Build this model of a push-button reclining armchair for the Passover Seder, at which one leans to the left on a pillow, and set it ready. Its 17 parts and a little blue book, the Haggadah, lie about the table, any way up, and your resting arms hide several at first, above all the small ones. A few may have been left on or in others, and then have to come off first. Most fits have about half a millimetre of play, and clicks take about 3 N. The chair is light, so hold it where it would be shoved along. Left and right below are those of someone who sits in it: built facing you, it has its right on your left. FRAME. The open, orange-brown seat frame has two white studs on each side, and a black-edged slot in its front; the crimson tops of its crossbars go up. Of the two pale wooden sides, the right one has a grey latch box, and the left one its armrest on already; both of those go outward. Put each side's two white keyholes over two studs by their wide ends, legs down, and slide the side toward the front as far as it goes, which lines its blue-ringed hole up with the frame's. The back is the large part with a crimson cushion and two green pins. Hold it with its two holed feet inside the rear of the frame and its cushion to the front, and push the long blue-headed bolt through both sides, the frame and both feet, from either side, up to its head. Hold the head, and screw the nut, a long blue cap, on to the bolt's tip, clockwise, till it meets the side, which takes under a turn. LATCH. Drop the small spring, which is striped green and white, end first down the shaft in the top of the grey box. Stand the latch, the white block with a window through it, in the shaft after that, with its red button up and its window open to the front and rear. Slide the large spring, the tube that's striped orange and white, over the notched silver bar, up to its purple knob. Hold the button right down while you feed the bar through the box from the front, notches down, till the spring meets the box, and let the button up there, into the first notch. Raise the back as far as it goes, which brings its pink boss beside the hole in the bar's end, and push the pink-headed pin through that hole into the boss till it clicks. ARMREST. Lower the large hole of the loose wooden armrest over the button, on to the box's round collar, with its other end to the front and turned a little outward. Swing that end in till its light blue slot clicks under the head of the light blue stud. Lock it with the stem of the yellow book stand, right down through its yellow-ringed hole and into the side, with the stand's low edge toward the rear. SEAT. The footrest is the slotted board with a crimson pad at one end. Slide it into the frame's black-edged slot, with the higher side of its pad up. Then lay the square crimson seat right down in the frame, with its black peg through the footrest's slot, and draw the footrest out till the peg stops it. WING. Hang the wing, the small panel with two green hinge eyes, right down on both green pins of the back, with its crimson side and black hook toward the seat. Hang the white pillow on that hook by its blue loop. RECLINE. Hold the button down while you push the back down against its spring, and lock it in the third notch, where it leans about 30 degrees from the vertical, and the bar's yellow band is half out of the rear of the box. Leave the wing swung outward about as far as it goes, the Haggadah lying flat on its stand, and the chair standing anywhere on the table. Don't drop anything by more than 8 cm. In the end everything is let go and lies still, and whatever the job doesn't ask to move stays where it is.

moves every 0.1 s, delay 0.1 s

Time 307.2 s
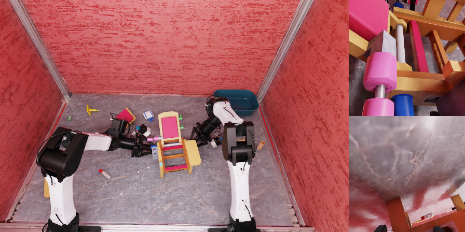C551 R525707373444576467513469406038 L481705366593535497507473404035

R500491507505500502500 L500500503
R500495505503500501500 L500500502
R499498503 L500500502
hold
